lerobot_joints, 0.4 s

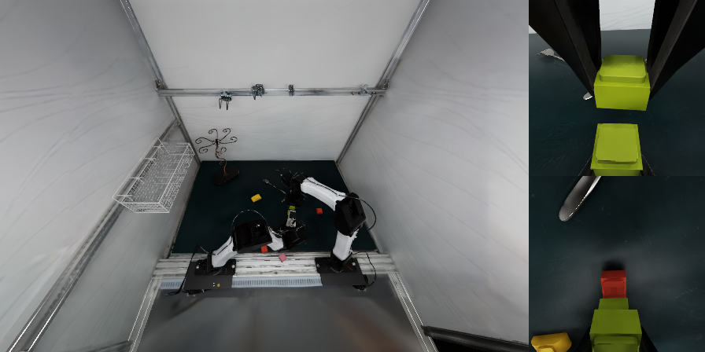R joints 33 107 87 -70 0 47, 292 -111 100, 0 0 -100, -22 -97 0, 31. L joints -77 127 60 34 -62 -30, 252 -101 44, 95 -17 -26, -17 -99 0, 31. Camera -133 65 886, 64 -1 -77, -2 -100 0
{"right_j1.pos": 33.3, "right_j2.pos": 107.4, "right_j3.pos": 87.0, "right_j4.pos": -69.6, "right_j5.pos": 0.0, "right_j6.pos": 46.6, "right_grip.pos": 33, "left_j1.pos": -76.7, "left_j2.pos": 126.8, "left_j3.pos": 59.5, "left_j4.pos": 34.0, "left_j5.pos": -62.4, "left_j6.pos": -30.4, "left_grip.pos": 33}

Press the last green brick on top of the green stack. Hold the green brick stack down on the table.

{"right_j1.pos": 34.7, "right_j2.pos": 103.9, "right_j3.pos": 82.9, "right_j4.pos": -66.6, "right_j5.pos": -0.1, "right_j6.pos": 45.2, "right_grip.pos": 0, "left_j1.pos": -76.7, "left_j2.pos": 126.8, "left_j3.pos": 59.5, "left_j4.pos": 34.0, "left_j5.pos": -62.4, "left_j6.pos": -30.4, "left_grip.pos": 0}
